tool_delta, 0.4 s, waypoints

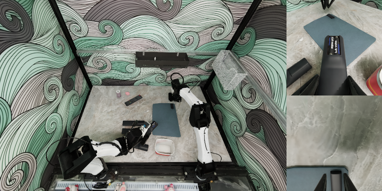R 271 848 663, -1 95 32, 100 1 -2, 29. L 40 810 353, 59 51 63, 73 0 -69, 44. Camera 901, 1 77 64, 100 -2 0

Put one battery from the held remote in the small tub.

R398420391528496459499 L500500500500500500456
